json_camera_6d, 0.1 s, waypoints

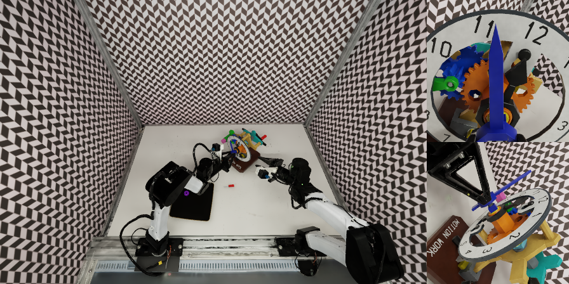R 216 95 810, -69 -37 62, 22 -92 -31, 37. L 93 63 893, 74 -53 41, 62 29 -73, 27. Camera 881, -2 -63 -78
{"right": {"position": [0.216, 0.095, 0.810], "rotation": [-0.688, 0.084, -0.721, 0.216, -0.925, -0.314], "gripper": 0.037}, "left": {"position": [0.093, 0.063, 0.893], "rotation": [-0.269, -0.794, -0.544, 0.617, 0.291, -0.731], "gripper": 0.027}}

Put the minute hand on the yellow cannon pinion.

{"right": {"position": [0.216, 0.095, 0.810], "rotation": [-0.689, 0.089, -0.719, 0.214, -0.923, -0.319], "gripper": 0.037}, "left": {"position": [0.097, 0.061, 0.894], "rotation": [-0.263, -0.797, -0.543, 0.615, 0.295, -0.732], "gripper": 0.000}}
